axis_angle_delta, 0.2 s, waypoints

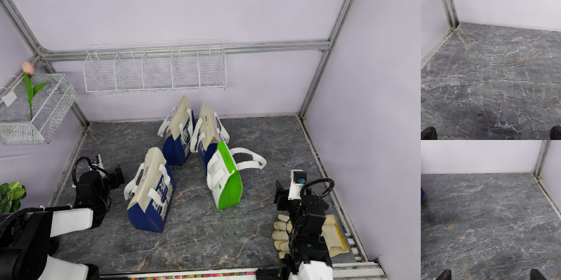R 263 -336 152, 95 -7 -30, -7 -100 1, 61. L 386 339 99, 90 25 -36, 25 -97 -3, 95. Camera -88 -67 824, 64 -1 -77, -4 -100 -2

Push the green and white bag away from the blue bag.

right position: -2.8 1.7 -1.1; rotation: -0.09 0.76 0.64 4.4; gripper: 5.1
